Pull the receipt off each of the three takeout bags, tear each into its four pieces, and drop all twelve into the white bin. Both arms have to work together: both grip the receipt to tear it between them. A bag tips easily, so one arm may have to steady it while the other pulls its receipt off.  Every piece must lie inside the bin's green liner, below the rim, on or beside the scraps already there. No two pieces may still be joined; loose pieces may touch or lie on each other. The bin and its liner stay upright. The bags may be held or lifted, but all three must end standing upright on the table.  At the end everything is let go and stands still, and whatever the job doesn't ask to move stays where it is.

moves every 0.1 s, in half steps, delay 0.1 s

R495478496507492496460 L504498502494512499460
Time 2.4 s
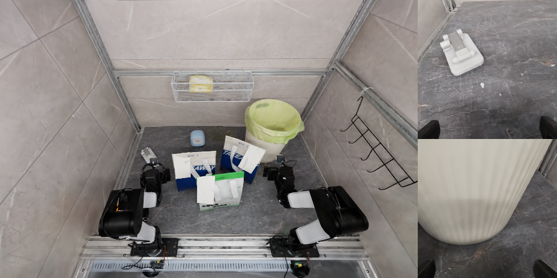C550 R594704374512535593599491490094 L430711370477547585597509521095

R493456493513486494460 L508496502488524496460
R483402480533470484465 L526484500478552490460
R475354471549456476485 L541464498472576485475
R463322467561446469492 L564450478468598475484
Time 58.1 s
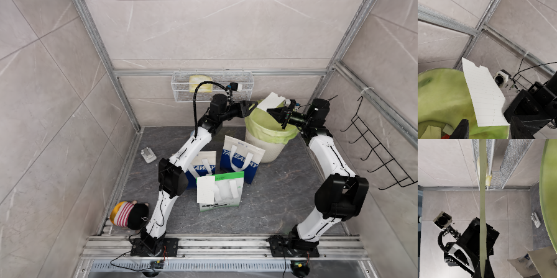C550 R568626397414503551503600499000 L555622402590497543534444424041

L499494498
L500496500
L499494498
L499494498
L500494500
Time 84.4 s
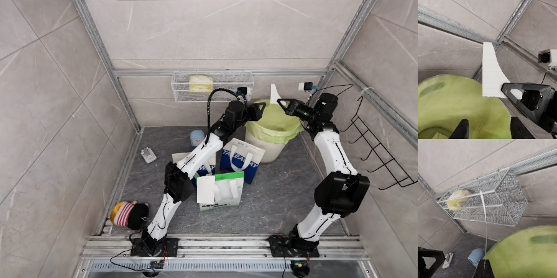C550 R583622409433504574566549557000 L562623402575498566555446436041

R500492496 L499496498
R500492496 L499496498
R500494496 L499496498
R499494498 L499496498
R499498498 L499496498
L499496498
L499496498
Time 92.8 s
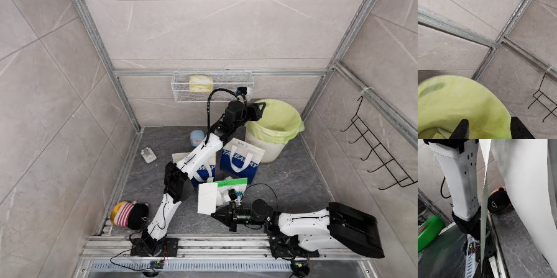C550 R504682301401507508511555583000 L562622401575498566554446436041

R515526498497502492500
R513524499497502492500
R509520499499502494500
R506514501499502494500
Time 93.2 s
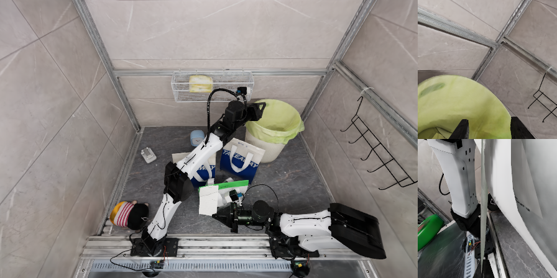C550 R506683301401509508512555583000 L562622401575498566554446436041

R503514501499502494500
R501506502
R497490499
R496484498503496505500
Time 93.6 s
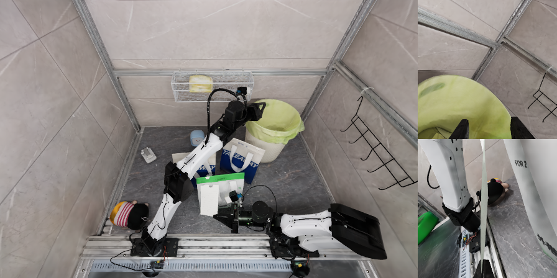C550 R507687301402514510517556581000 L562622401575498566554446436041

R496484498503496505500
R496484498503496505500
R496484498503498505500
R496486498503498505500
R494486499
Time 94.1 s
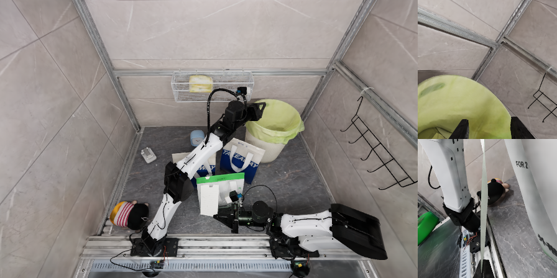C550 R507686301401514510516556581000 L562622401575498566554446436041

R496488500
R496490500
R496492500
R498494501
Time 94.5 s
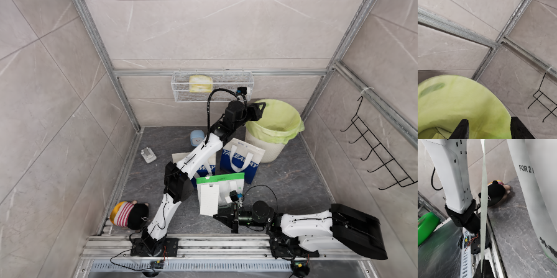C550 R507685301401512510515555582000 L562622401575498566554446436041

hold
hold
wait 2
R500484507495496503500
R501464513492492505500 L500498500
